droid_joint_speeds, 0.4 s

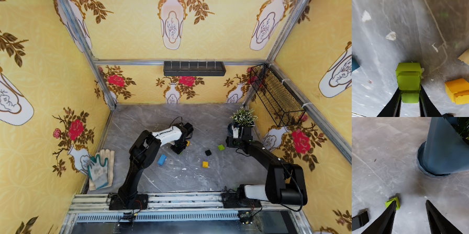R joints -4 77 38 -16 -2 0, 331 -322 75, 59 -1 -81, -5 -100 -3, 59. L joints -44 123 90 -56 1 -93, 292 26 17, -1 -1 -100, 76 -65 0, 31. Camera -133 58 885, 64 -1 -77, -2 -100 0

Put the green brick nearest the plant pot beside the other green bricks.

[0.18, 0.42, 0.55, -0.70, 0.01, -0.21, 0.40, 0.00, -0.04, 0.02, -0.03, 0.00, 0.02, 0.37]
